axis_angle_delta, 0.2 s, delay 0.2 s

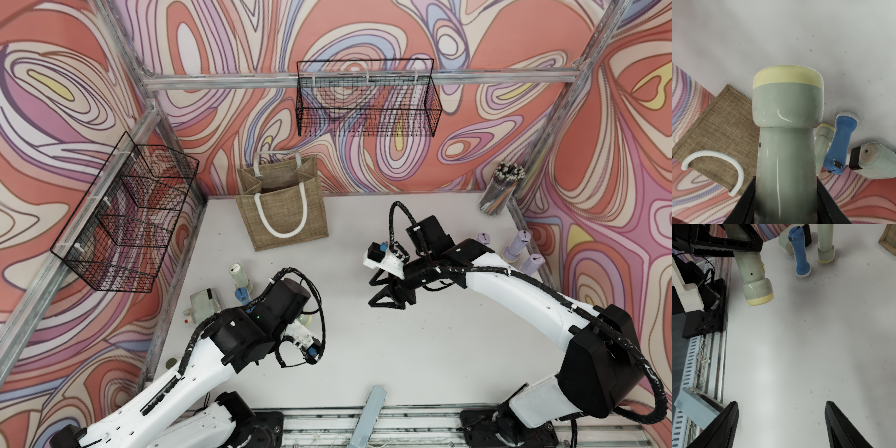R 250 -12 195, -8 78 -62, 95 -13 -28, 63. L 223 200 189, 65 1 -76, -56 68 -47, 36. Camera -94 65 882, 63 1 -78, -1 -100 -2

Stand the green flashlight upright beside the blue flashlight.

right position: -0.7 -0.2 0.3; rotation: 0.35 0.64 0.69 1.3; gripper: 6.4
left position: -0.1 5.9 -1.6; rotation: 0.84 0.14 0.53 16.7; gripper: 0.0
